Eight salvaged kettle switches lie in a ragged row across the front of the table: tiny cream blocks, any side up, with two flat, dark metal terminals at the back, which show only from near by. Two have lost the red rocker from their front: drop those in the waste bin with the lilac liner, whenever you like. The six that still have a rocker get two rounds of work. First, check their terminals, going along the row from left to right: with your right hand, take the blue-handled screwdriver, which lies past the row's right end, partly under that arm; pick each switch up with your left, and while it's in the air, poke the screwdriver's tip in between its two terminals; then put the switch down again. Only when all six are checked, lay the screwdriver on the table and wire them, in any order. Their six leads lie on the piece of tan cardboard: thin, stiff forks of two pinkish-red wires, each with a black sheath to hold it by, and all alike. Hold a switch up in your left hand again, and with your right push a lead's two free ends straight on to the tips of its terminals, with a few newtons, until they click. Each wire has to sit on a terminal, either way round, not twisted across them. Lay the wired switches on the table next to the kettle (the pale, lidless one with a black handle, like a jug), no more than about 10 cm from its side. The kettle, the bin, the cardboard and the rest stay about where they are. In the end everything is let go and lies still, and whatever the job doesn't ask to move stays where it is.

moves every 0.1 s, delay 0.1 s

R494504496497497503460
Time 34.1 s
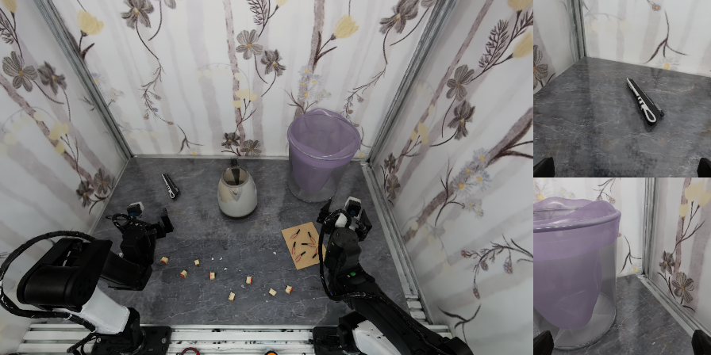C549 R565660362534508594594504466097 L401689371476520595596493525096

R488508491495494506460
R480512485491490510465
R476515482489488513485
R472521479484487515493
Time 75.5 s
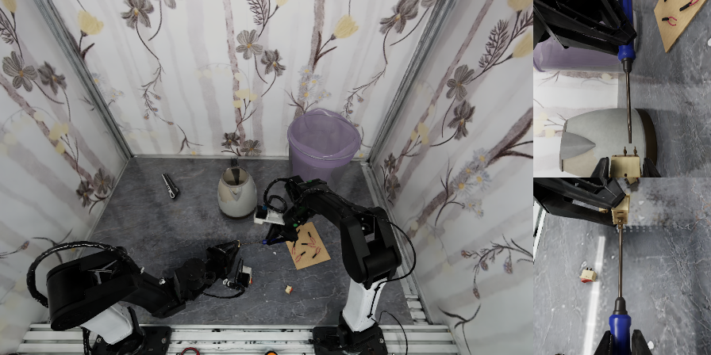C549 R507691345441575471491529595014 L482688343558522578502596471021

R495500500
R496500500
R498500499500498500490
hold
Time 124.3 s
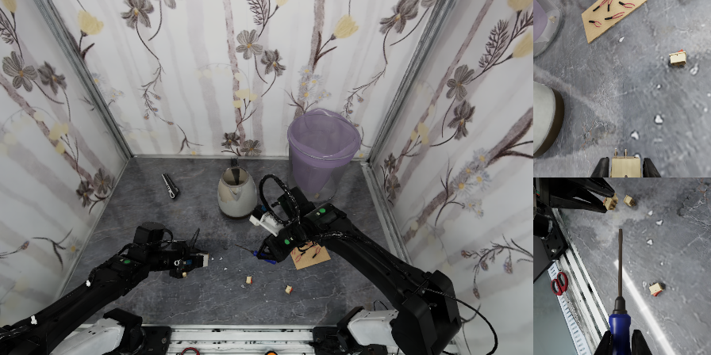C549 R498672326435575486544551574014 L460686336578552535494562421021

R476494502500491506490 L532446502537519492490
R482494500500494505490 L527457498524513494490
R486493496499494504490 L517467499516508494490
R491492495498495504490 L506473506512503495490
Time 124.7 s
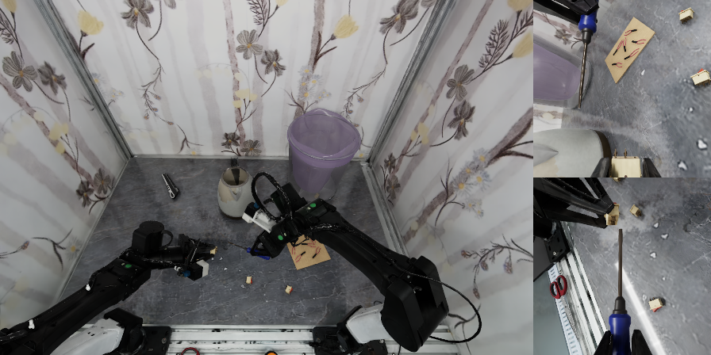C549 R495673328434574486541550576014 L466680334584543532487575435021

R492493494498496503490 L503475506510502496490
R493494493498496503490 L503477505509502496490
R493494493498496503490 L503478505508501496490
R494495494498496502490 L503478505508501496490
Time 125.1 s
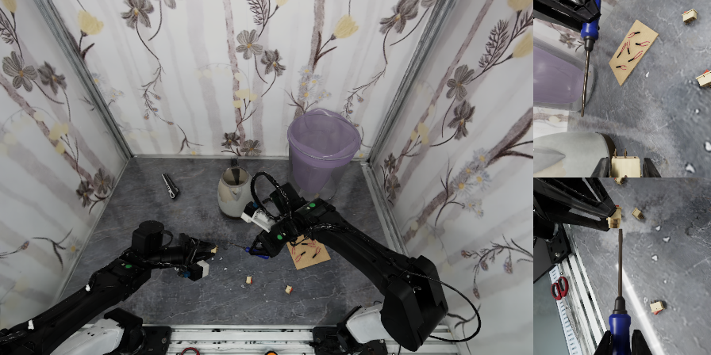C549 R494672328434573485539551576014 L467678335585541533487577437021

R497496496498497501490 L502481504506501497490
R499499497 L502487503504501497490
R502501496 L501494501
R502502497
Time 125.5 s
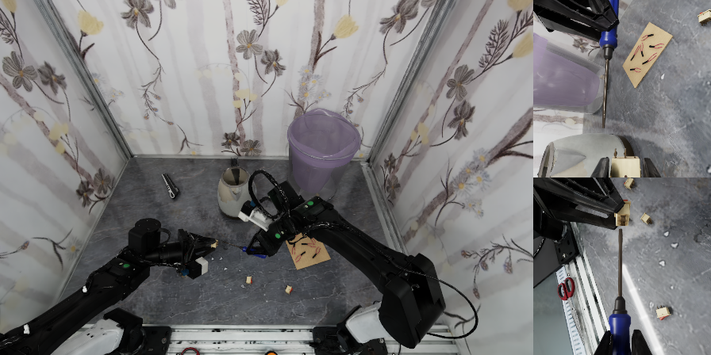C549 R493670327433572482536553577014 L467673336586536535489581443021

R502502498 L501502498
L500503499
L500503499
L500503499
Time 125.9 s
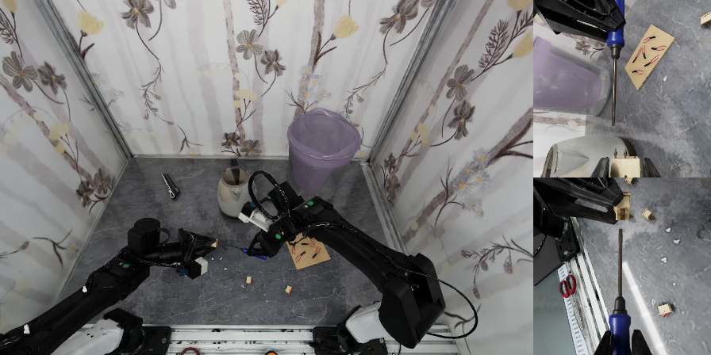C549 R493671327433572482536553576014 L467673336587536535489581443021

L500503499
L500503499
L500503499
L500503499
L500503499
L500503499
L500503499
L500503499
L500503499
L499503500
R498502501 L499503500
R495504501499499500490 L499502500
R494505502
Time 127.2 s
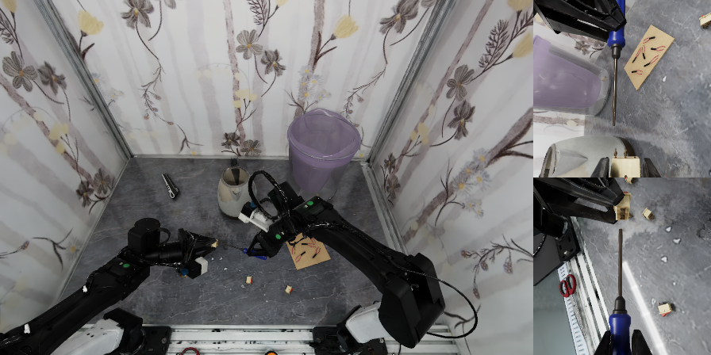C549 R493671326434572481536554576014 L467673336587536535490581442021

R492503503499499499490
R490499505
R491496505
R495497504
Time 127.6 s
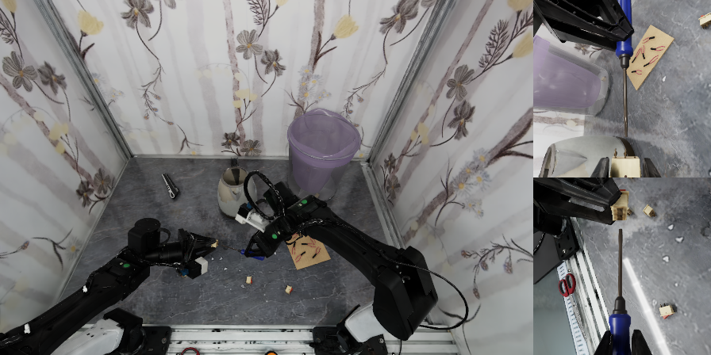C549 R491673327435573479536554576014 L467673336587536535489581442021

R498497503
R498497503
R498497503
R498497503
R498498502
R499499502
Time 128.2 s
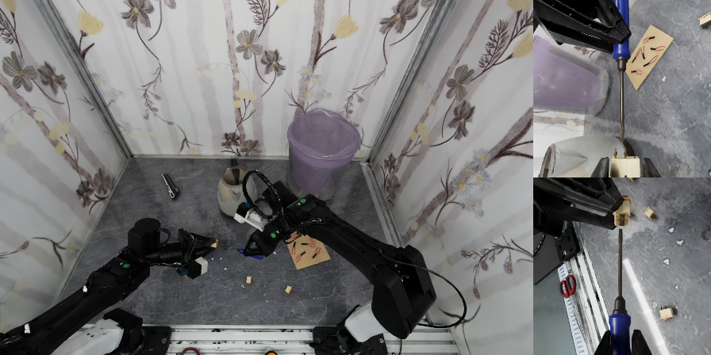C549 R490672327435573479536554576014 L467673336587536535489581442021

hold
hold
hold
R498500502
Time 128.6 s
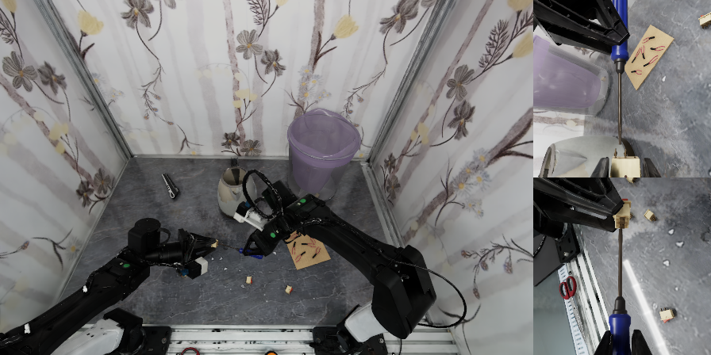C549 R490672328434572479536554576014 L467673336587536535489581442021

R497501503500499500490
R496501503
R496502502
R497502501
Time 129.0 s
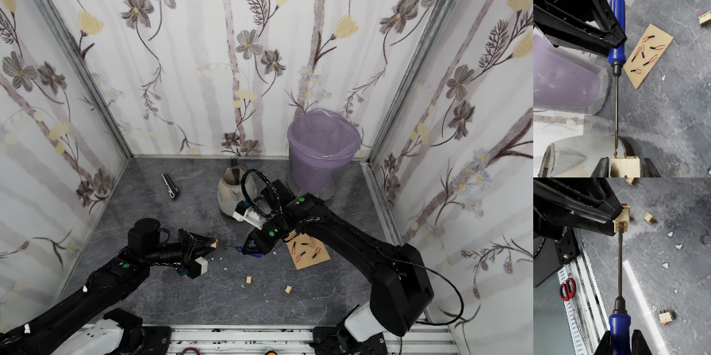C549 R489672328434572479536554576014 L467674336586537535489581442021

R496501501
R497501501 L502499499
R497500501 L502498499
R497500501 L502498499
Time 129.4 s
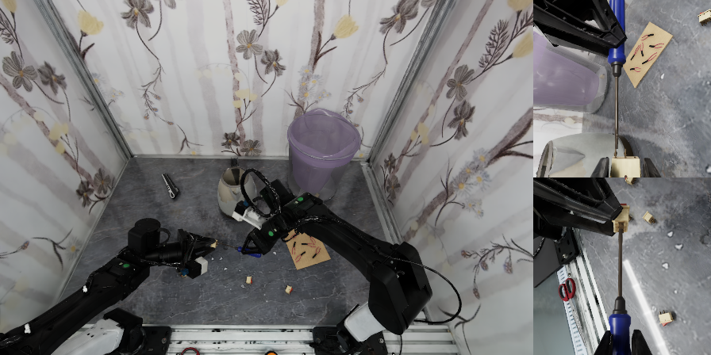C549 R489672328435573479536555576014 L467674336586537535489580441021

R497500501 L501498500
R497500501 L501498500
R498500500 L501498499
L501497499
L501497499
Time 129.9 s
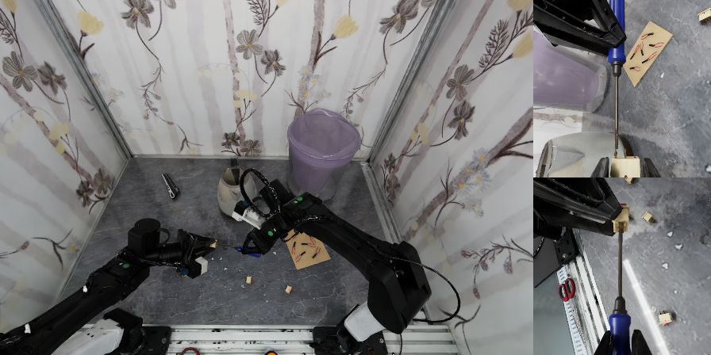C549 R488673329435573479536554576014 L467674336586537535490580442021

L501497499
L501497499
L501497499
L501497499
L501497499
L501498499
hold
R502500501
R502500500
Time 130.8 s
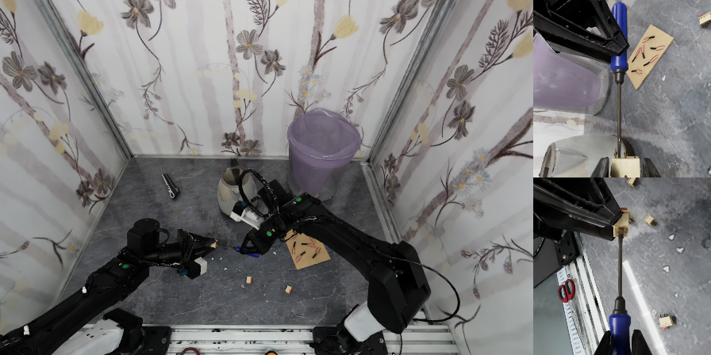C549 R488672328434572479535554577014 L467673336587536535490581442021

R502500500
R502500500
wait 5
R506500499
R511499498
R525496495500502500490 L492505503496498501490
R538493491500503499490 L483510505493496502490
R556487489500511499490 L484520499479491504490
R568483489499518499490 L487528492465487505490
